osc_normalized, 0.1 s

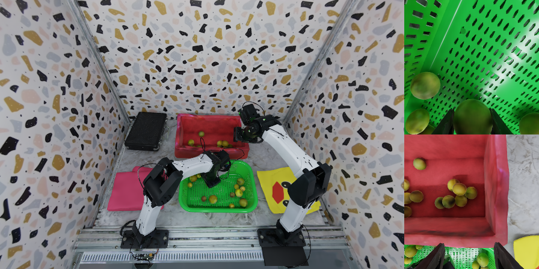R 403 -145 234, 45 7 -89, -3 -99 -10, 55. L 255 8 38, 5 -2 -100, -86 -52 -3, 40. Camera -121 69 891, 64 -2 -77, -1 -100 2

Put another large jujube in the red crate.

[-0.044, -0.014, -0.008, -0.007, 0.006, -0.027, -0.17, 0.011, 0.008, 0.082, -0.022, -0.021, 0.027, 0.25]
